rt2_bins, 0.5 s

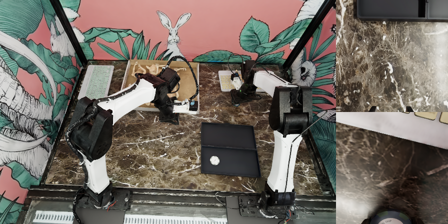R 476 -261 14, 17 5 -98, 26 -96 0, 38. L 298 38 118, -3 -41 -91, -100 3 2, 27. Camera -119 46 831, 54 3 -84, 5 -100 -1

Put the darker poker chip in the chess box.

0 99 138 180 127 128 128 164 128 128 128 128 128 128 179
